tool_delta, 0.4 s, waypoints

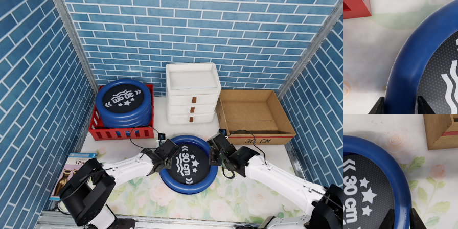R 223 753 358, 4 85 52, 100 0 -6, 17. L -29 822 373, 4 86 50, 100 -1 -6, 37. Camera 885, 2 79 62, 100 -3 0

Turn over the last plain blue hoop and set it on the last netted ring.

R493498506501492499499 L497503517498499500490
